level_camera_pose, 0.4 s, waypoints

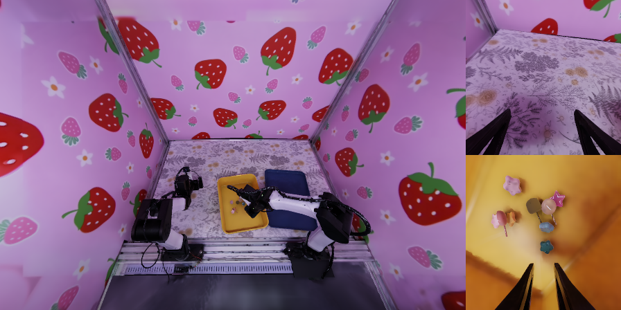R 98 844 298, -16 98 15, 72 1 69, 31. L -249 825 485, -2 51 86, 100 -7 6, 93. Camera 889, 0 78 63, 100 0 0
R525711324484598515572501569031 L438706371498551586600493506093

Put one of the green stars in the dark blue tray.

R523709327481596522579501561032
